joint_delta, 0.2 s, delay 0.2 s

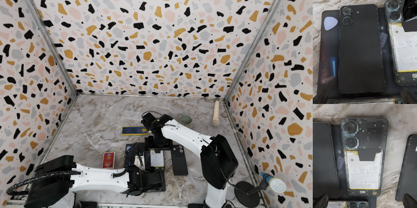R joints 43 106 83 -64 2 39, 261 -66 95, 7 1 -100, 7 -100 -1, 93. L joints -77 100 58 -41 -38 -76, 169 23 60, 63 3 -78, 3 -100 -2, 92. Camera -99 -40 831, 68 -1 -74, 1 -100 3

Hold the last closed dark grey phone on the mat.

R558610650432486568499 L430508474496356402501
